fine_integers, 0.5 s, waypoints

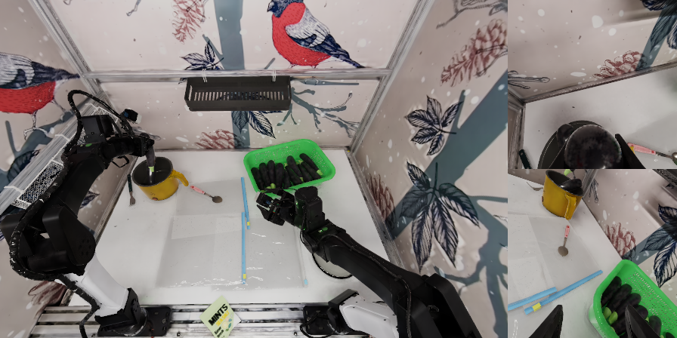R 319 -90 198, 65 68 -34, 73 -45 51, 55. L 526 342 275, 81 -22 -54, -27 -96 -1, 37. Camera -52 -58 795, 64 0 -77, -1 -100 -1
31882,-9008,19758,-19075,-15640,-17241,5517,52619,34163,27467,26281,-3675,14336,3663

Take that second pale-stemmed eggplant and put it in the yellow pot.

31861,-8941,19764,-18653,-17826,-17926,5512,53657,34196,20727,27928,-3680,11386,3356
